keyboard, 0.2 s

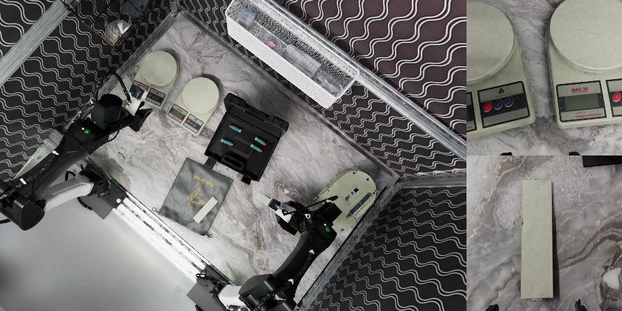R 179 1029 -69, -38 88 28, 54 -3 84, 46. L -309 944 291, 44 71 55, 78 0 -63, 35. Camera 1096, 0 99 13, 100 0 0

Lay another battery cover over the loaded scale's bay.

R> a10 f12 w5
